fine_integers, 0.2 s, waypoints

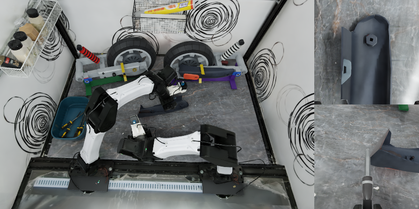R 177 86 101, 81 22 -55, 31 -95 8, 10. L 342 -64 93, 13 -37 -92, -95 -32 0, 87. Camera -130 -11 886, 49 2 -87, 3 -100 0
17734,8625,10138,-26522,-4883,-14520,972,34205,-6410,9341,23303,-16723,4853,8739

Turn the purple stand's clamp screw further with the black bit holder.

19008,10688,7297,-26608,-3759,-14449,0,34205,-6406,9323,23303,-16723,4852,8780
